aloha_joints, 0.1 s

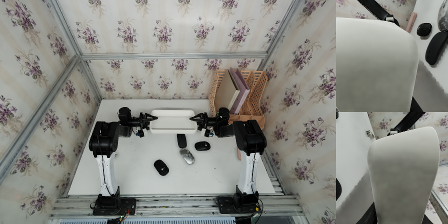R joints 4 127 64 60 -85 -79, 412 -99 154, 1 100 0, 24 0 97, 41. L joints -3 125 64 54 86 83, 416 114 157, 1 -100 0, -23 0 -97, 42. Camera -127 49 895, 64 -1 -77, -1 -100 0
[-0.050, 2.183, 1.123, 0.951, 1.508, 1.449, 0.46, 0.072, 2.208, 1.111, 1.040, -1.483, -1.375, 0.46]

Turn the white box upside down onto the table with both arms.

[-0.050, 2.168, 1.131, 0.829, 1.519, 1.093, 0.31, 0.072, 2.195, 1.117, 0.983, -1.487, -0.967, 0.31]
